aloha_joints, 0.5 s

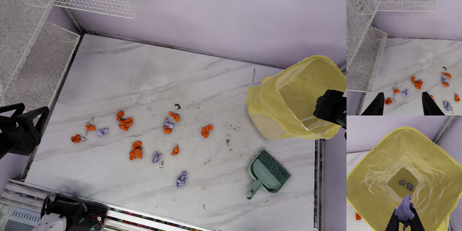R joints -4 113 134 -76 3 1, 475 -344 312, 57 -10 -82, -13 -99 3, 14. L joints 2 63 93 -67 -2 0, 279 321 389, 80 5 -59, 6 -100 -1, 46. Camera 234 1 770, 25 6 -97, 22 -98 0
[0.044, 1.091, 1.618, -1.166, -0.028, -0.008, 0.50, -0.076, 1.979, 2.344, -1.325, 0.047, 0.023, 0.15]

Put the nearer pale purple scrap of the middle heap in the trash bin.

[0.044, 1.091, 1.618, -1.166, -0.028, -0.008, 0.50, -0.103, 2.250, 2.493, -1.317, -0.003, -0.033, 0.10]
